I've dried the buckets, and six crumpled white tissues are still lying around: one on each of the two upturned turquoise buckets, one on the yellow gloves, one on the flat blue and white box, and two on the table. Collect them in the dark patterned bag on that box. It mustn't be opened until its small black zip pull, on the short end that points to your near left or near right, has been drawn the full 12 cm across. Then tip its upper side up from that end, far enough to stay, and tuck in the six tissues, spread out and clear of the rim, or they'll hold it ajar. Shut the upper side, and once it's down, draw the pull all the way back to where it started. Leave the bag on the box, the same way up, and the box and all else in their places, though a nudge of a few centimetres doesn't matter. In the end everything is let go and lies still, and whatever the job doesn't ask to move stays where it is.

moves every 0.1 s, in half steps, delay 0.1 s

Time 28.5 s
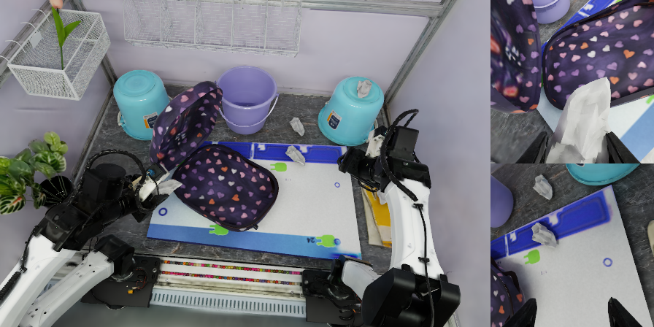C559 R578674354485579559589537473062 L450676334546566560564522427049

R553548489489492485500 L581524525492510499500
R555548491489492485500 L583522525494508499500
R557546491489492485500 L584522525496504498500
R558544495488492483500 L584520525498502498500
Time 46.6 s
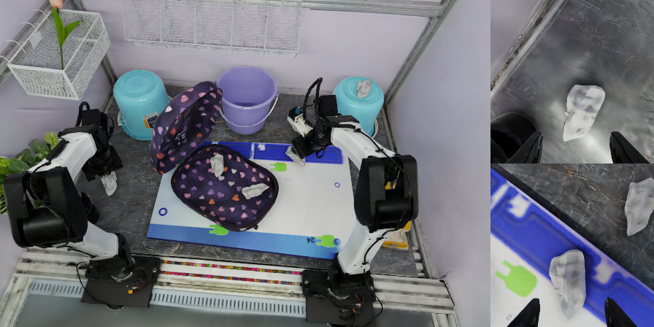C559 R550698386477589538582497557057 L391700361467593515577517561058

R494496476495492507500
R490496477495494507500
R488496477495494508500
R488494477495496508500
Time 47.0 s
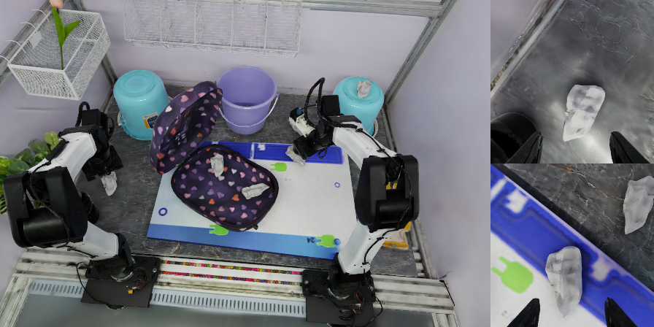C559 R551698386476589538581497558057 L391700361467593515577517561058

R488496477493496509500
R492496479495496507500
R494496482496498504500
R497500488
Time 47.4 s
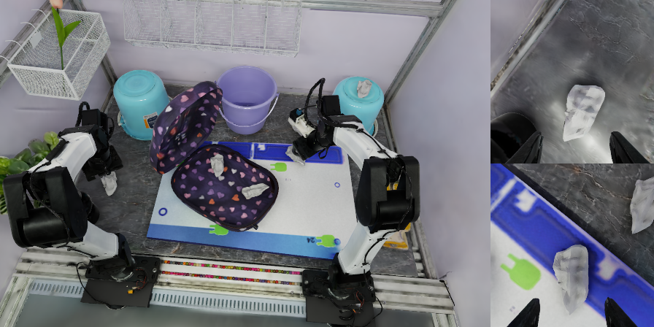C559 R550697384473589536580500560057 L391700361467593515577517561058

R499504494
R502506498
R500506500
R502504500
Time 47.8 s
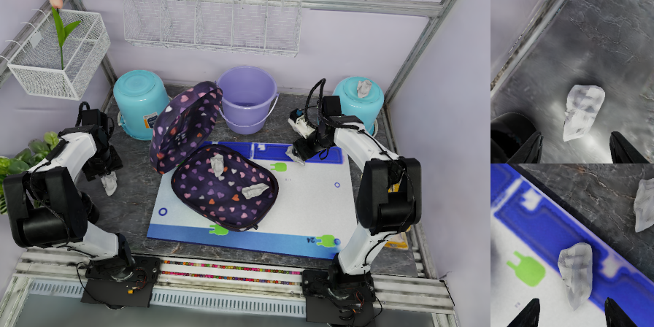C559 R549697383472589535580501560057 L391700361467593515577517561058

R502504500
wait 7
R501516508500492500506
R499530514500484500506
R496548518500480500500
R490556521500480500500
R486550521502482502500
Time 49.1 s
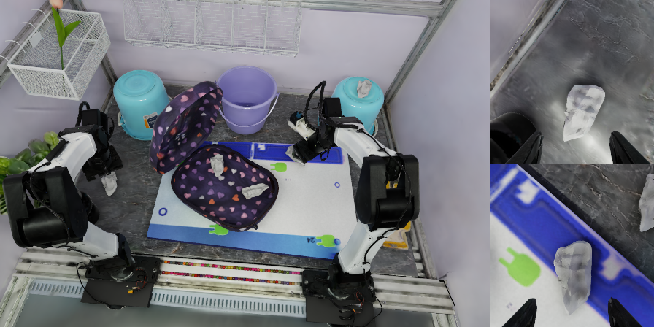C559 R550701384471590533577501564063 L391700361467593515577517561058

R487532517504486502500
R487526513504490504500
R487526513502492502500
R487530511502494502500
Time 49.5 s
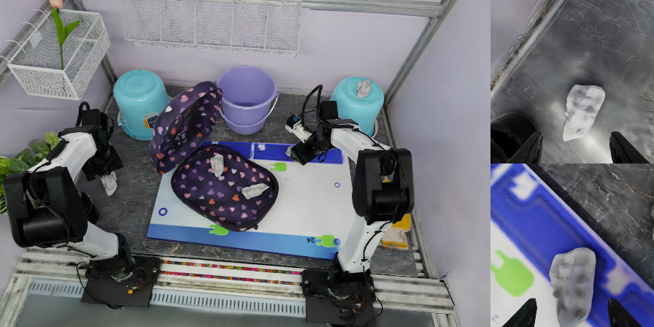C559 R549706385470590532574501568063 L391700361467593515577517561058

R489532511
R489530509
R489526511
R489528509
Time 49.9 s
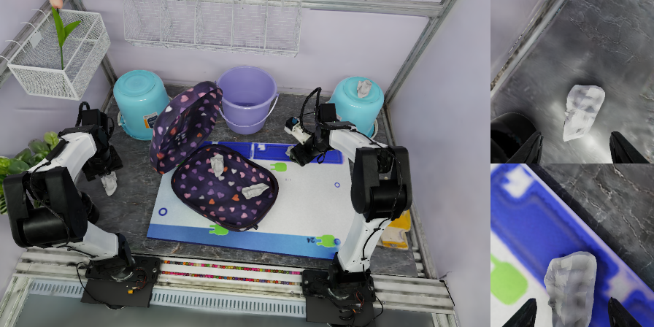C559 R549709386470590532573501568063 L391700361467593515577517561058

R489524507
R488520505
R488514505
R488512505
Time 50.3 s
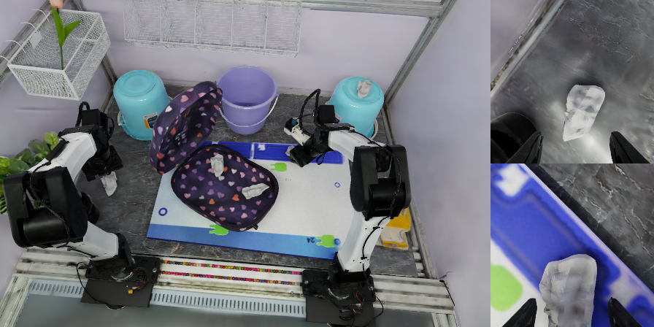C559 R549711387470590532573500568063 L391700361467593515577517561058

R488512503
R490512503
R490510503
R492506501
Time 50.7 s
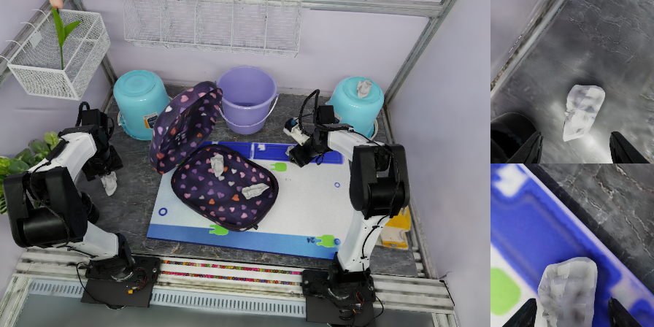C559 R549712387470590532573500568063 L391700361467593515577517561058

R494500503
R496498502
hold
hold
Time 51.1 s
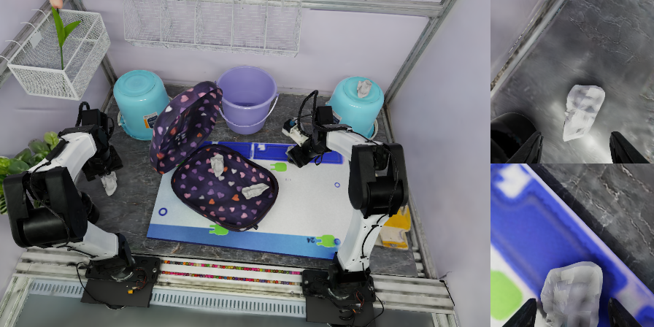C559 R548712387469589532572501569063 L391700361467593515577517561058

hold
R500500500500500500495 L500500500500500500506
R500502500500500500495 L500500500500500500506
R500502500500500500492
R502502500500500500492
R502504500498500500492
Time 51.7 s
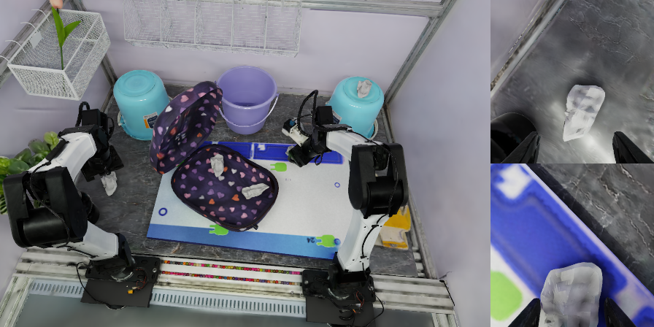C559 R548712387469589532572501569054 L391700361467593515577517561063

R500504500498500500492
R502502500500500500492
R502500500500502500492
R502498502500502500492
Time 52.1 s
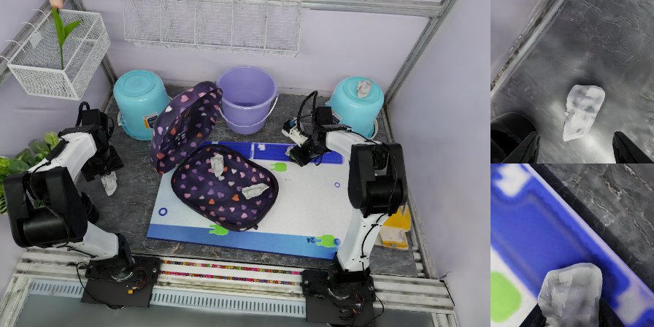C559 R548713387468590531572501569042 L391700361467593515577517561063

R502498500500502500492
R498468500500502502492
R494438499502504502495
R494436499502504502495
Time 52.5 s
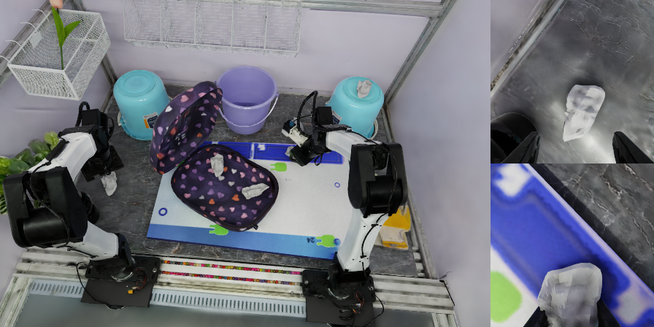C559 R548713387468590531572502569039 L391700361467593515577517561063

R471422491504510504506
R452418482505514506500
R456430484505514506500
R456436482505516506500
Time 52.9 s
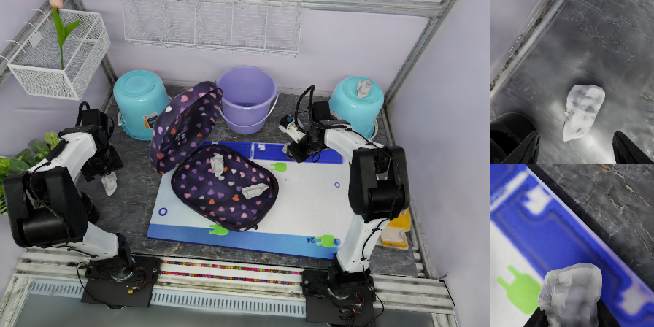C559 R542705386467589532573503568039 L391700361467593515577517561063

R458442480502518504500
R450444474500520504500
R439440469500518504500
R439442469500520504500
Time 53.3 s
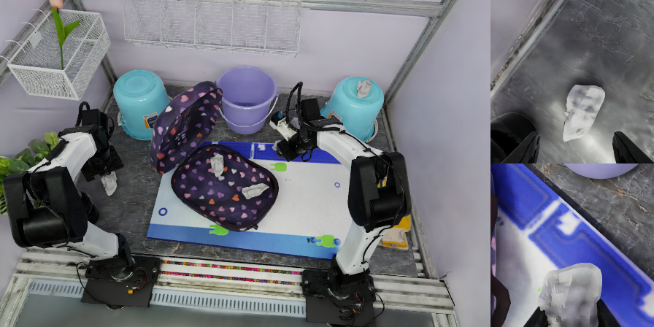C559 R533699382465588533576505565039 L391700361467593515577517561063

R443442471500522504500
R444444475503522506500
R440444477503522506500
R438448477505522508500
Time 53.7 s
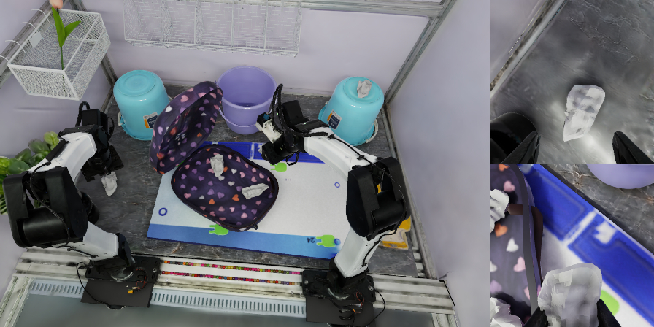C559 R521695376465588532578509562039 L391700361467593515577517561063

R436452478505522508500
R436460478505522508500
R436462480505522510500
R434466484509522511500
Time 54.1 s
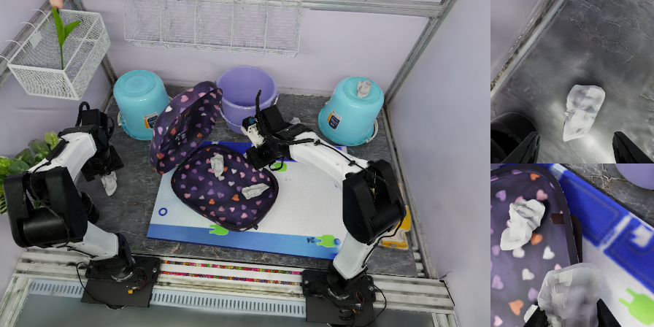C559 R508694369464588531581512558039 L391700361467593515577517561063

R433470488511520513500
R431474488513520515500
R431482486513520515500
R432494484511520515500
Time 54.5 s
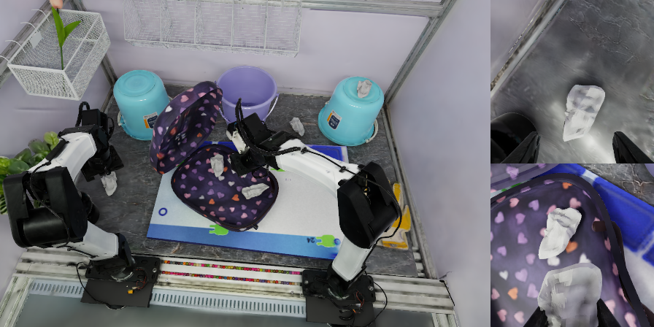C559 R496692364461586533582516555039 L391700361467593515577517561063

R434502484511520515500
R434508486511522515500
R432512486511522515500
R433518488511522515500 L504516496500506500500
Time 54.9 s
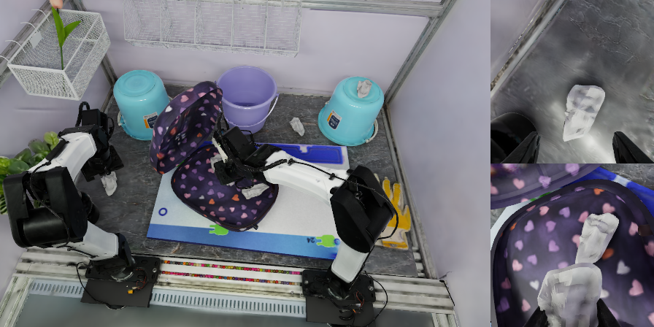C559 R484693357457582537583520552039 L391700361467593515577517561063

R435518492513522515500 L505528492500512500500
R456512504513522513500 L505530490500512500500
R472518519511520511500 L503542490498512500500
R485522529511518509500 L498542498502510500500
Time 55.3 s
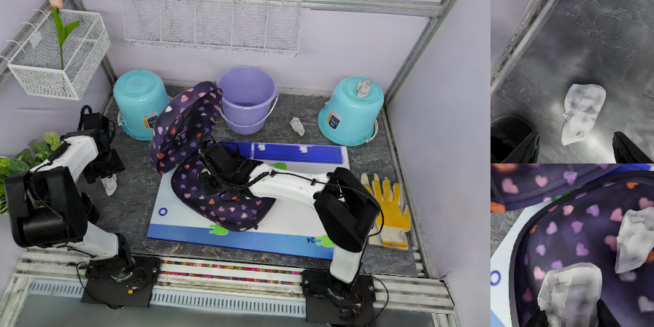C559 R474698352454579540584523549039 L392704360467593516580518558063

R487528531511516507500 L498544500502510500500
R494522527508514503500 L498536498500508500500
R496516526508512503500 L500534498
R496510524508510503500 L500532498
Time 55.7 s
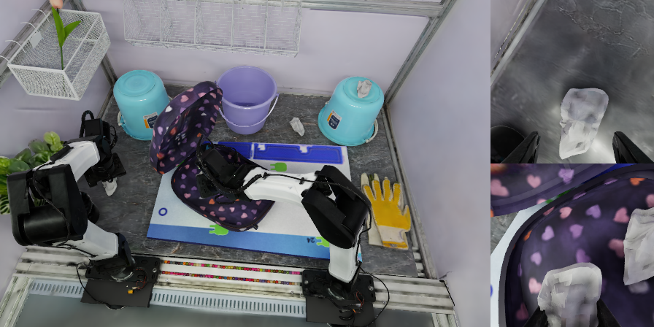C559 R472703354454578543585524546039 L391708360468593518581518555063

R496510524508508503500 L500534496
R498514522508508501500 L499534494
R500514522508508501500 L499532494
R500514520508508501500 L499530492
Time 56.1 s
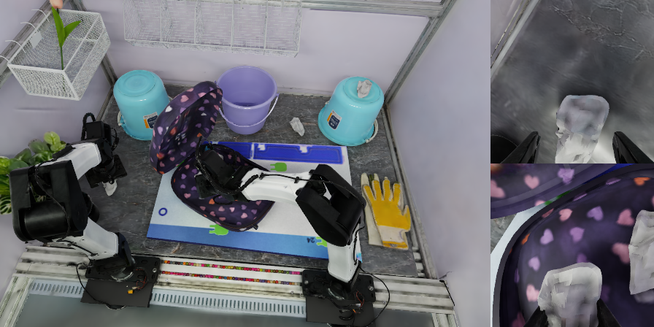C559 R470705355454577544585525546039 L390712361468593519582518555063

R502514522506508501500 L499530492
R504510520506508499500 L501524492
R506504518506508499500 L503520492
R503500516506508501500 L503516490
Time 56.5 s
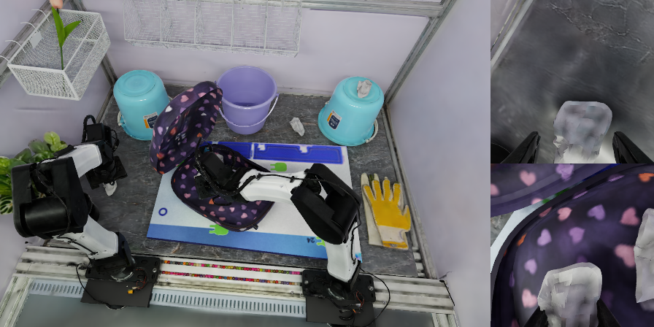C559 R470707356454577544585525546039 L390714362467593519582517555063

R505496516508508501500 L505516488
R505496516506508501500 L505516486
R507498515506508499500 L505516486
R505498514506506499500 L505512488
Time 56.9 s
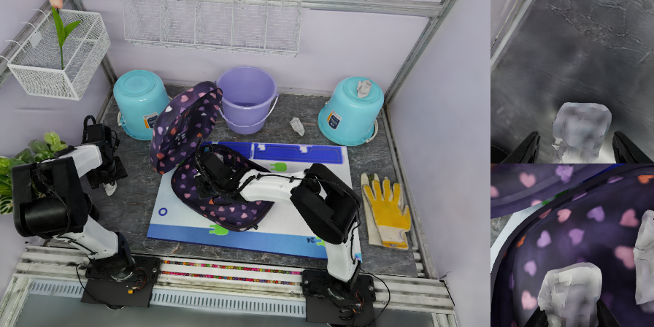C559 R469707356454577545585525546039 L390714361468593519582517555063

R505500510504504500500 L501506494
R503502506
R502502502
hold
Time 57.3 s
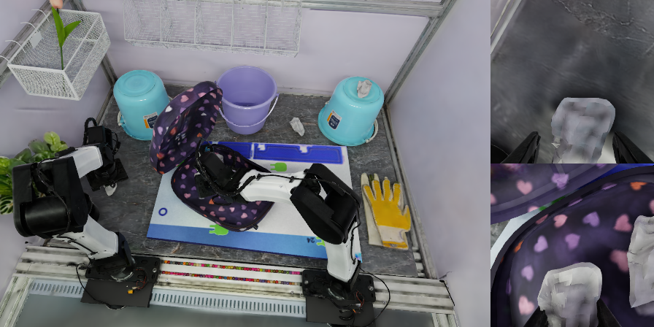C559 R470707357455576547586524544039 L390716360468593518582517554063

hold
hold
R502502500500500500519 L500502500500500500495
R502500500500500500519 L500506500500500500495
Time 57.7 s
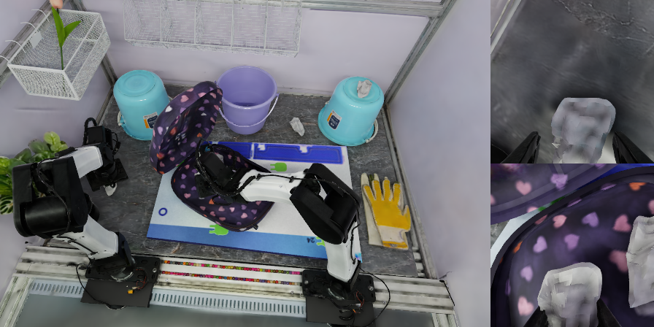C559 R470707357455575548586524544042 L390716360468593518582517554063

R505478492500500500512 L500506498500500500492
R511452483 L500506500500500500492
R523438486498498498500 L500504500500500500492
R536424493496498498500 L500502502500500500492
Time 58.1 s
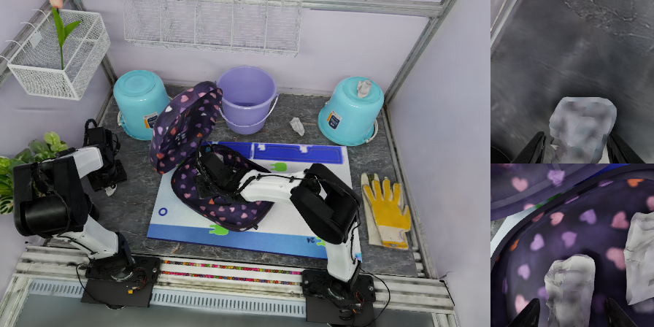C559 R471707357456577547587523544057 L390717360468593518582518554052

R547422506496496498500 L500502502500500500492
R554430515494492499500 L500502500500500500492
R554440523492490497500 L500502500500500500492
R550446522492488495500 L500502500500500500492
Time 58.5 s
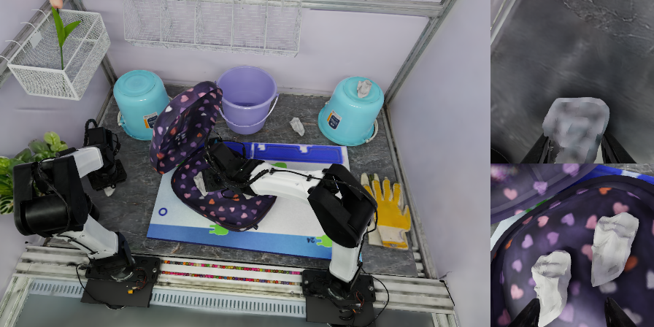C559 R479701359459579545588522541057 L390717360468593518582517554044

R544448520493486495500 L504472500500502502495
R540450517494484497500 L508442499500504504495
R527452506496486498500 L508438499500506504506
R527452510498486498500 L528430494509516507500
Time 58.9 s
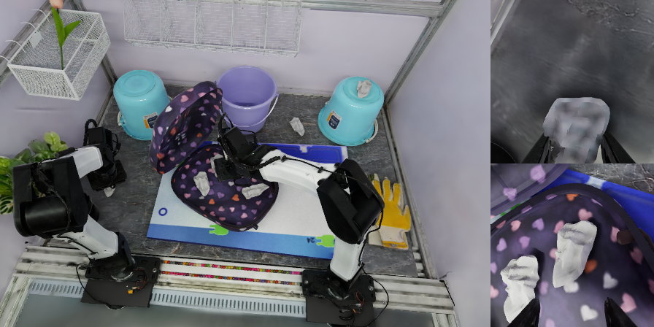C559 R488699366463583541589520540057 L391715359469593517583518553044

R531450513498486496500 L547434486511526511500
R538448523498486496500 L565442466513532511500
R545450530497488494500 L566452454513532509500
R549458528495488492500 L561460444512528505500
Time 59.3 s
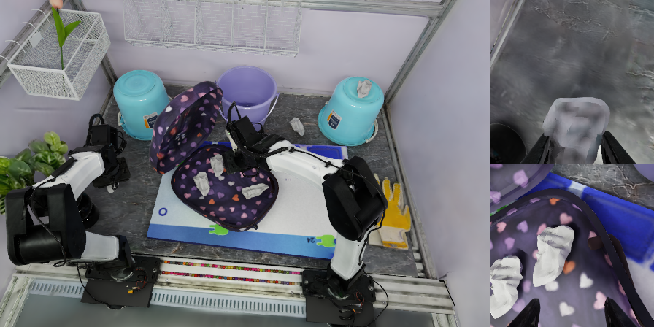C559 R495696371465585539589518542057 L399706358470591528589516543044

R546468524493488491500 L559462445514528503500
R544480522491488491500 L559464443514528501500
R544490522491488489500 L561466440516528497500
R546498520491488489500 L561470438514528495500
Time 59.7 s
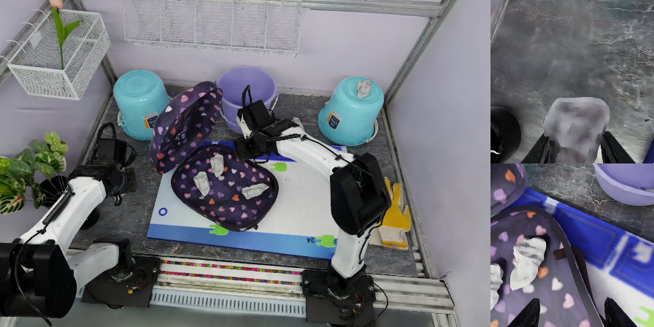C559 R504692378468586539590514542057 L409700350475587542595513529044

R546496520491488491500 L563474436513530491500
R544492522493490493500 L565480436513532487500
R542490526493490493500 L567484436513534485500
R542492526495490494500 L571488440511538483500
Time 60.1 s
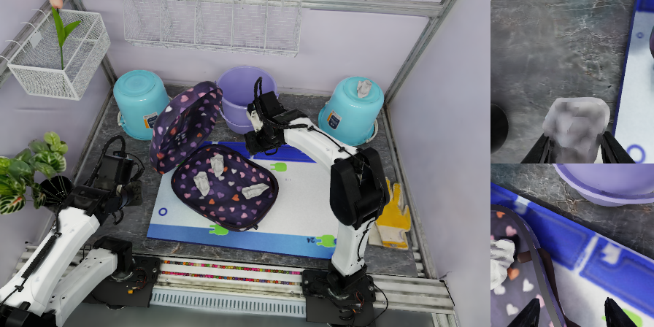C559 R513693384473589537590510541057 L420694341488582556599507511044

R542494526495492494500 L573488443509540483500
R542496524495492494500 L574490447505540484500
R540494527496492496500 L576488453504538482500
R539494529498492498500 L575486461501534484500
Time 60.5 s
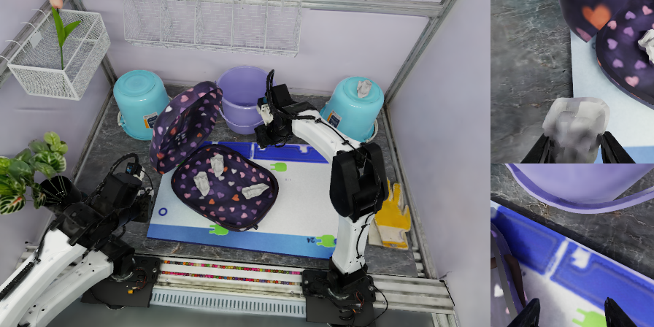C559 R522694391477590536591507540057 L434692333511579560599499484044

R541496529498494498500 L574480469501530484500
R541498531500494498500 L575474481497522488500
R539498531500494500500 L580468493495516492500
R537498533500494500500 L589462506495510492500
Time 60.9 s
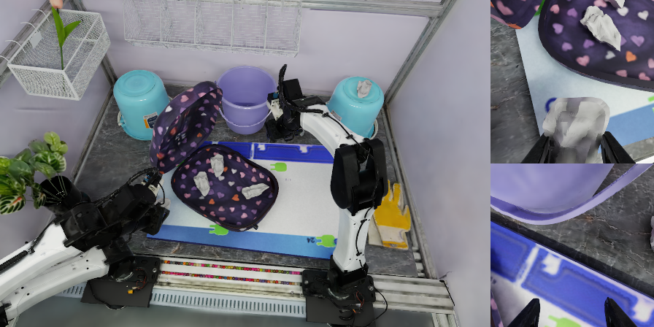C559 R530695397480591537592504539057 L446693326526582551592494462043

R535496535502494500500 L596460514497506492500
R535496537502494502500 L598460517495504492500
R533498535502494502500 L600462519493502493500
R533500537 L602464521491500493500
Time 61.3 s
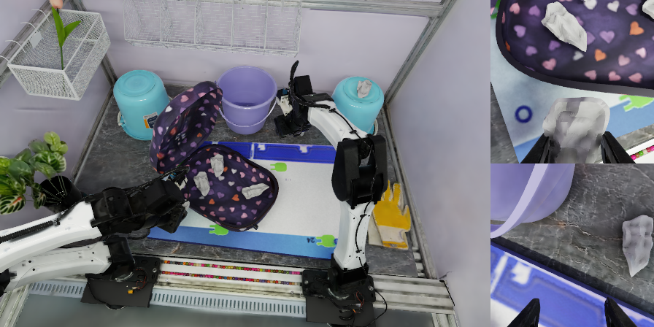C559 R539697404482590539593502537057 L459692326525587542590495456043

R532502539502494502500 L604468517489502493500
R532504539502494502500 L606472513486502495500
R532504539500496502500 L603474511486502495500
R516498525500494502500 L575476505489500493500
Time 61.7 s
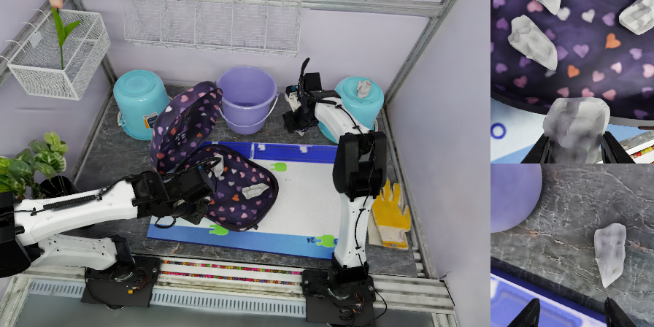C559 R547700411484590540594501535057 L473691329521591534589496455043

R512498523500494502500 L564486502490500495500
R510498517498494502500 L556490501490498497500
R510498521500494504500 L562490503488500499500
R505498512498494504500 L546490500492500499500
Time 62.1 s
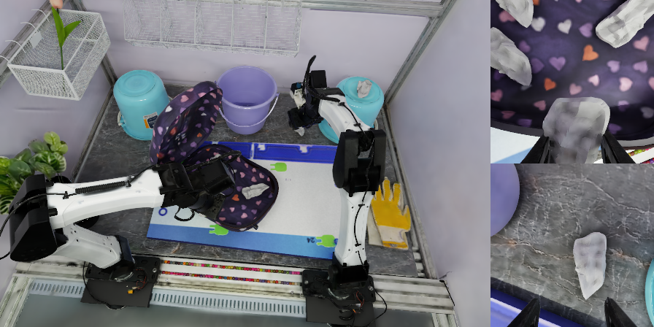C559 R551701416486590542594499534057 L483692331520594529589495455043

R507500505496494504500 L534492495492500499500
R503496508498494504500 L530492493494500499500
R499494508498494504500 L532494495494500499500
R497496506498494504500 L530494495
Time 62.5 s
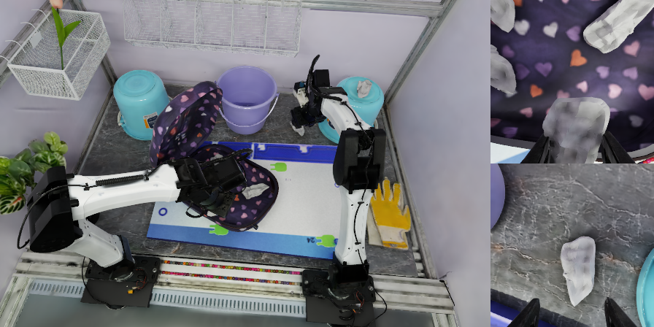C559 R554702419486590542594499533057 L488693332519595525589494455043

R497496506498494504500 L528494496496498498500
R498496504498494504500 L528490496496498498500
R498494504498494504500 L528490496
R498494504498494504500 L526492496496500498500
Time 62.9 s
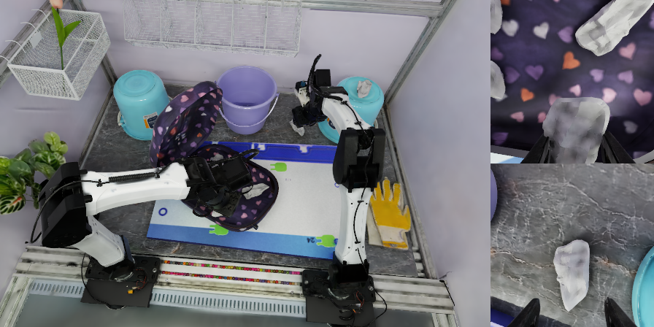C559 R556703420487590542594498533057 L491695332517596522589494455043

R494492503498494504500 L518490494
R490494499496492504500 L516488495
R488494495496492504500 L512486495
R488492495496492504500 L510484495
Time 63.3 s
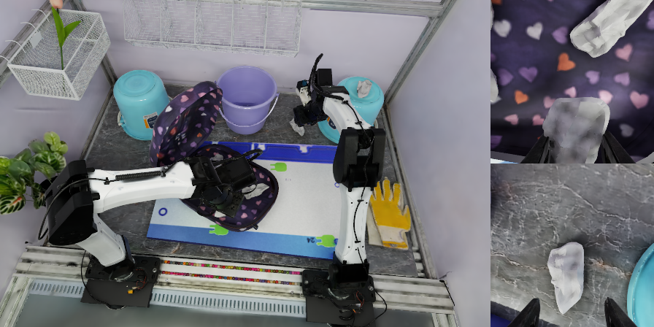C559 R557703422487589543594498533057 L493696332517596521589494455043

R487492493496494504500 L510484495
R487492493496494504500 L510484495
R490494495496494504500 L510488495
R492498495 L504494496
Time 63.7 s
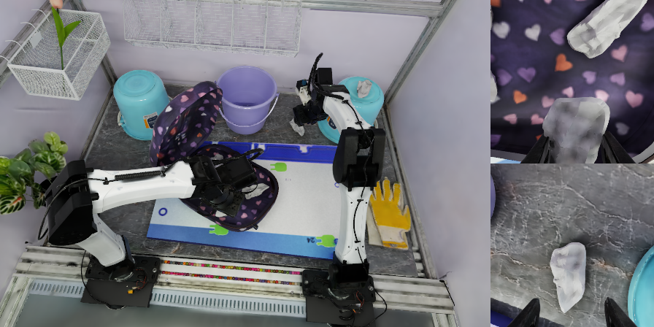C559 R556702421486590542594499534057 L494694332518596521589493455043

R494502497 L500498498
R498504496
hold
hold
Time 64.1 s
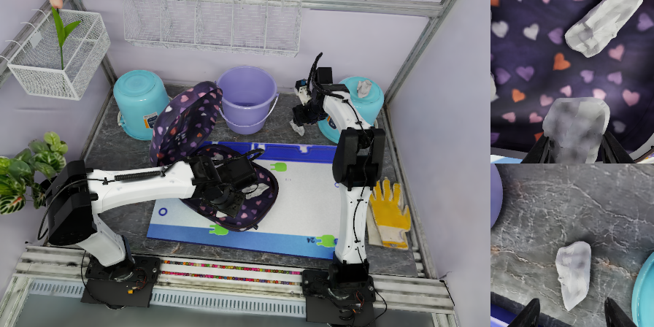C559 R555702421484590541593501536057 L494694331518596521589493456043

hold
R497514506502502500506 L502514504
R495530512502502500506 L505532506
R496548518 L507548507
R498558518 L503562506
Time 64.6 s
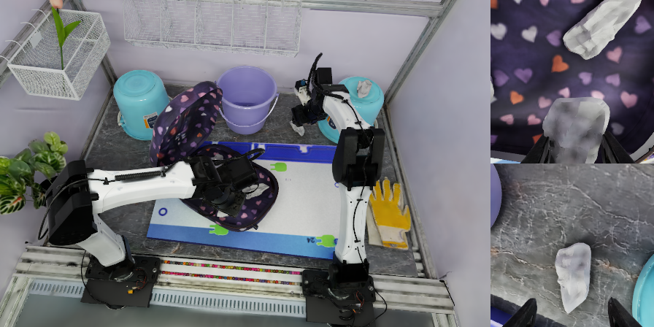C559 R555704421484590541593501536062 L495695331519596521589492456043

R495556516 L501562506
R497536510 L503542506
R495526510 L505532506
R495520510 L503530506
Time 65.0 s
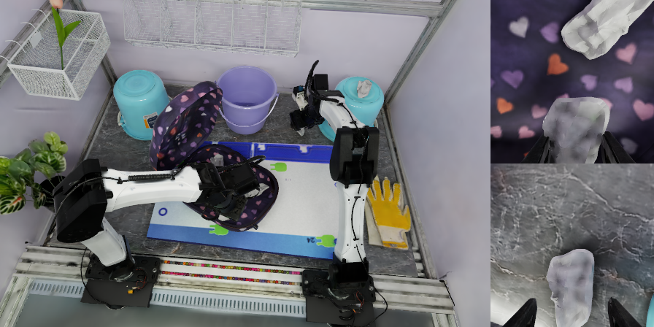C559 R555711423484590540593501536062 L495702332518596521589493456043

R495524510 L496534504
R495530507 L494538505
R494530505 L494536503
R494530505 L496534504
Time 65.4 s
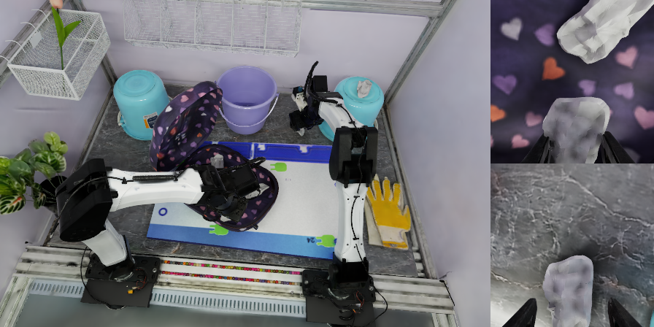C559 R555713424484590541593501536062 L496705332519596521589492456043

R492528505 L494532505
R492522505 L494528505
R494518501 L492522503
R494512501 L490518503
